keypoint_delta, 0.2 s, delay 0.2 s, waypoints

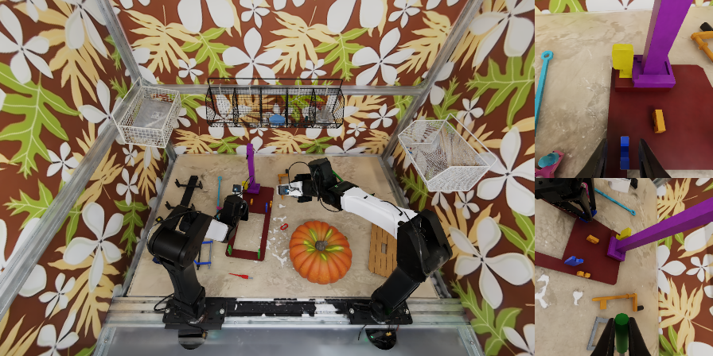R 85 698 517, -61 61 50, -4 -66 75, 12. L -118 835 525, 11 56 82, 99 -1 -13, 28. Camera 881, 0 78 63, 100 0 0

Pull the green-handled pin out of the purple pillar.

R532518501531524495537547483 L501500500494500501502500499
